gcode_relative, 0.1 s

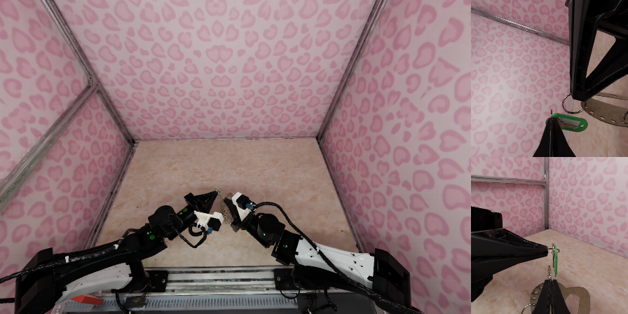R 202 -33 250, 70 72 0, 72 -70 0, 2. L 224 15 264, 69 -72 -1, -23 -21 -95, 1. Camera -118 -65 885, 64 0 -77, -1 -100 -1

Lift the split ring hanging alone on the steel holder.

T1 G91 G1 X0.0 Y0.0 Z0.0 A0.0 B0.0 C0.0 S0.0
T2 G91 G1 X0.0 Y0.0 Z0.0 A0.0 B0.0 C0.0 S0.0
